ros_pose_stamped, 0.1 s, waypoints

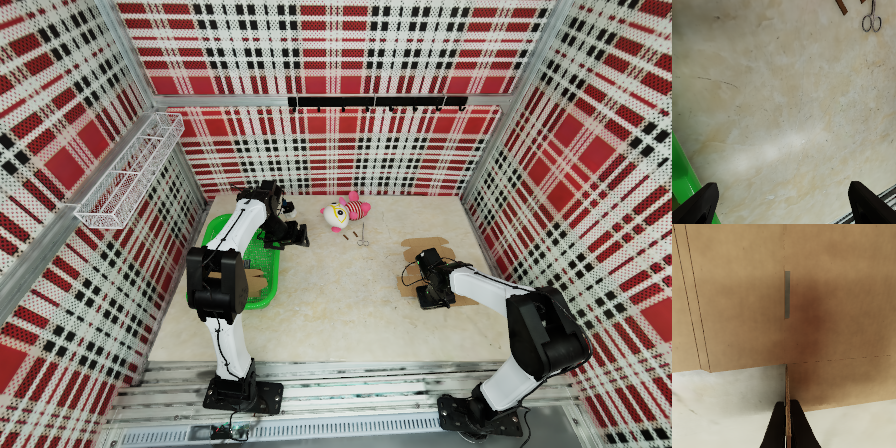R 299 -226 22, 18 -14 -97, 16 -97 17, 1. L 399 228 147, 15 -38 -91, -7 -92 37, 86. Camera -119 70 855, 66 3 -75, 7 -100 2
right_pose: {position: {x: 0.2988, y: -0.2260, z: 0.0216}, orientation: {x: 0.990, y: 0.086, z: 0.083, w: 0.079}}
right_gripper: {position: 0.0015}
left_pose: {position: {x: 0.3992, y: 0.2277, z: 0.1469}, orientation: {x: 0.978, y: -0.021, z: 0.080, w: 0.193}}
left_gripper: {position: 0.0864}

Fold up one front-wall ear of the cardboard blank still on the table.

right_pose: {position: {x: 0.3018, y: -0.2281, z: 0.0248}, orientation: {x: 0.993, y: 0.081, z: 0.084, w: 0.035}}
right_gripper: {position: 0.0000}
left_pose: {position: {x: 0.3993, y: 0.2273, z: 0.1470}, orientation: {x: 0.977, y: -0.019, z: 0.085, w: 0.197}}
left_gripper: {position: 0.0870}
